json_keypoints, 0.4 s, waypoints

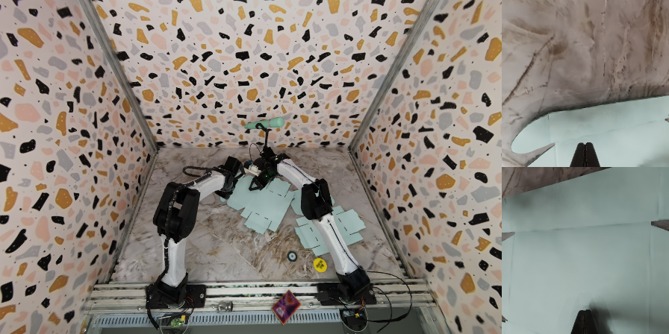R 458 31 16, -10 62 -78, 80 -42 -43, 0. L 428 149 46, 40 4 -92, 81 -48 33, 0. Camera -129 63 868, 65 -3 -76, -2 -100 2
{"right": {"points": [470.1, -43.5, 109.5, 450.4, 35.2, 20.5, 466.4, 26.8, 11.8]}, "left": {"points": [381.0, 143.8, 156.0, 436.6, 144.1, 49.2, 420.3, 153.7, 42.6]}}

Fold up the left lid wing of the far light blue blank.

{"right": {"points": [470.7, -43.1, 116.8, 458.8, 39.6, 30.1, 475.4, 31.4, 22.3]}, "left": {"points": [385.8, 146.1, 136.2, 441.1, 146.4, 29.3, 424.8, 156.1, 22.8]}}
